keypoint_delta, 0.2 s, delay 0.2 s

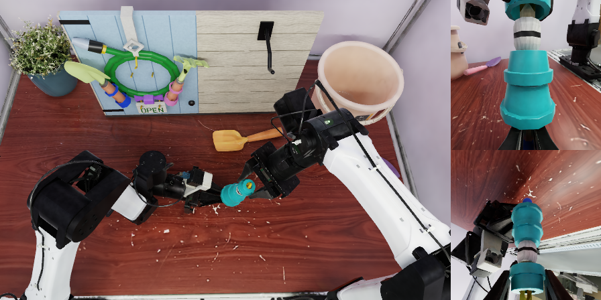R 86 669 248, -55 83 -14, 60 27 -75, 35. L 42 780 261, 99 6 -16, -17 6 -98, 11. Camera 861, 5 90 44, 100 -5 0

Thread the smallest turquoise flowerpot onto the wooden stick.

R497501501523511474481492526 L500500500502499511498501489
